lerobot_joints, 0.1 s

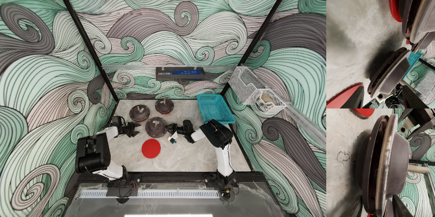R joints 30 125 47 59 -39 -104, 356 25 52, 32 91 -26, 6 25 97, 41. L joints 14 93 44 -17 48 -56, 338 256 81, 44 -66 -61, 66 -22 72, 58. Camera -55 60 795, 65 0 -76, 0 -100 0
{"right_j1.pos": 29.6, "right_j2.pos": 125.1, "right_j3.pos": 47.1, "right_j4.pos": 58.6, "right_j5.pos": -39.2, "right_j6.pos": -103.8, "right_grip.pos": 45, "left_j1.pos": 13.7, "left_j2.pos": 92.9, "left_j3.pos": 44.4, "left_j4.pos": -17.0, "left_j5.pos": 47.8, "left_j6.pos": -56.4, "left_grip.pos": 64}

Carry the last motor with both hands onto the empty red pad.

{"right_j1.pos": 29.6, "right_j2.pos": 125.1, "right_j3.pos": 47.1, "right_j4.pos": 58.6, "right_j5.pos": -39.2, "right_j6.pos": -103.8, "right_grip.pos": 45, "left_j1.pos": 18.4, "left_j2.pos": 91.4, "left_j3.pos": 35.8, "left_j4.pos": -4.6, "left_j5.pos": 59.2, "left_j6.pos": -45.1, "left_grip.pos": 65}
